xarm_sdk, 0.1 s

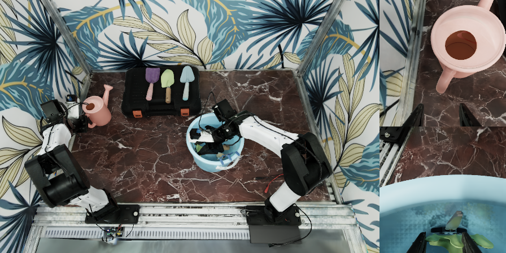R 230 -27 121, -15 69 -71, 98 21 -1, 41. L 351 469 123, 61 12 -78, 7 -99 -9, 42. Camera -141 -10 940, 50 2 -87, 1 -100 -2
right.set_servo_cartesian([229.8, -26.9, 121.3, -179.2, -45.1, 101.3])
right.set_gripper_position(373)
left.set_servo_cartesian([350.8, 469.4, 122.8, -173.2, -38.1, -0.3])
left.set_gripper_position(385)

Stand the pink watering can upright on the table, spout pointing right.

right.set_servo_cartesian([232.9, -24.6, 140.8, -182.6, -46.0, 103.8])
right.set_gripper_position(238)
left.set_servo_cartesian([354.7, 470.6, 119.7, -173.5, -38.6, 0.4])
left.set_gripper_position(382)
